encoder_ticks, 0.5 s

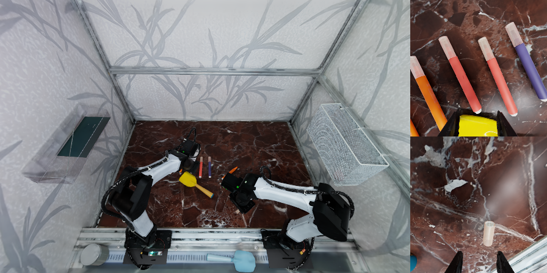R joints 56 86 52 -56 0 108, 135 -109 51, 0 0 -100, -80 -61 0, 38. L joints -28 96 61 -30 -3 -2, 341 126 64, 38 -15 -91, -43 -90 -3, 41. Camera -112 59 884, 63 0 -78, 0 -100 1
2686,3023,2640,1412,2050,3278,38,1726,3145,2742,1709,2014,2023,41

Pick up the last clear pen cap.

2686,3023,2640,1412,2050,3278,38,1617,3229,2870,1668,2050,2082,42
